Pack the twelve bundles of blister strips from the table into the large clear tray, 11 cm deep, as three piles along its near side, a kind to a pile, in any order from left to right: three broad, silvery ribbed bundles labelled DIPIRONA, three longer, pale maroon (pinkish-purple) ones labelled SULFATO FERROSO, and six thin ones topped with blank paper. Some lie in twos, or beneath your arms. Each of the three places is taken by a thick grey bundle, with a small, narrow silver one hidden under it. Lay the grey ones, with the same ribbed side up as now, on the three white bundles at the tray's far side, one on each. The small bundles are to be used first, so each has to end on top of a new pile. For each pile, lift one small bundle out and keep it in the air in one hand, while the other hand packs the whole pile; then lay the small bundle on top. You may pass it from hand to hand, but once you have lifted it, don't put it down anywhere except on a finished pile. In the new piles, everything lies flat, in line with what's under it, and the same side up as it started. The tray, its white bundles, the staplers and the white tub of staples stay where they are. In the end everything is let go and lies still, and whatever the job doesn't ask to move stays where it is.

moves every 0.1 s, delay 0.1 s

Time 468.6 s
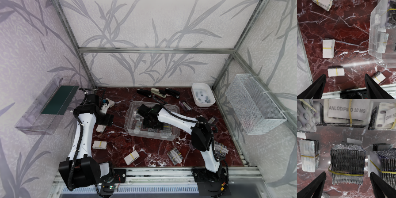C551 R508703351501598520600500491086 L434676347505595531599499486079

R497512502
R498514500499499501500
R497511500
R496508501
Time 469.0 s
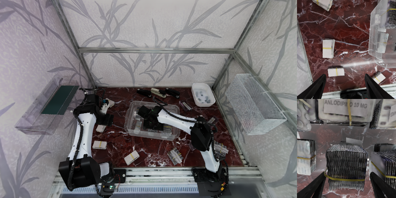C551 R509706351502598520600500491086 L434676347505595531599499486079

R496506502
R497506501
R498506501
R498506501
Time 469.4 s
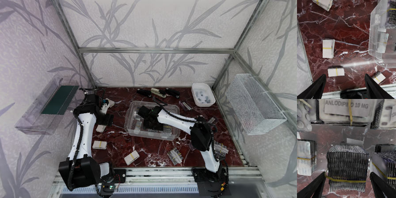C551 R508706351501598520600501491086 L434676347505595531599499486079

R498505500
R498504499
R498501499
hold
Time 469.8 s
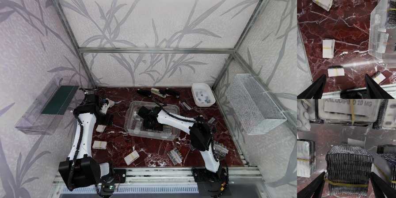C551 R508707351501598520600501492086 L434676347505595531599499486079

hold
hold
hold
hold
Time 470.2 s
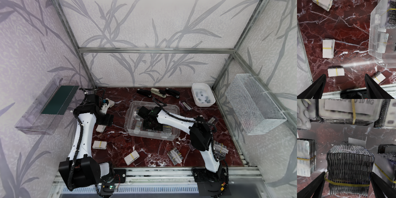C551 R508708351500598519600501492086 L434676347505595531599499486079

R500499501500501500460
R500499501500500500460
R500499501500500500460
R500499501500500500460
